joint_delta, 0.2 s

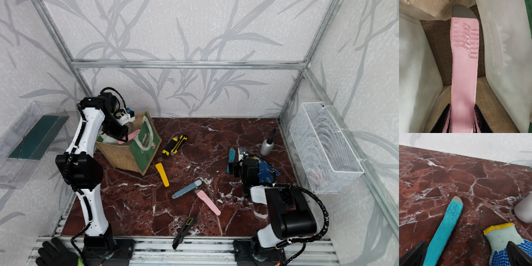R joints 9 88 24 35 7 -4, 383 -270 82, 87 0 -48, 7 -99 13, 95. L joints 2 123 130 -91 7 28, 422 297 204, 10 -13 -99, -45 -89 7, 26. Camera -120 -62 929, 63 0 -78, 1 -100 0

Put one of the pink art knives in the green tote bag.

L489511394588493503489
